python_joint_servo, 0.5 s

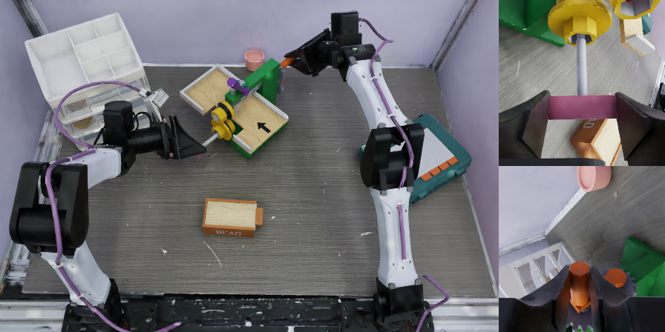R joints 9 144 139 -34 -20 67, 626 -119 171, 67 45 -60, -42 -43 -80, 18. L joints -4 103 53 16 56 -19, 384 127 122, 40 -86 -31, -50 -49 71, 64. Camera -153 4 980, 49 -1 -87, -1 -100 0
right.servo_j([0.153, 2.510, 2.424, -0.601, -0.343, 1.169])
right.gripper.move(0.018)
left.servo_j([-0.075, 1.791, 0.922, 0.275, 0.973, -0.332])
left.gripper.move(0.064)

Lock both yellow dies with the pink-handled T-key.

right.gripper.move(0.003)
left.servo_j([-0.076, 1.799, 0.931, 0.293, 0.971, -0.331])
left.gripper.move(0.051)
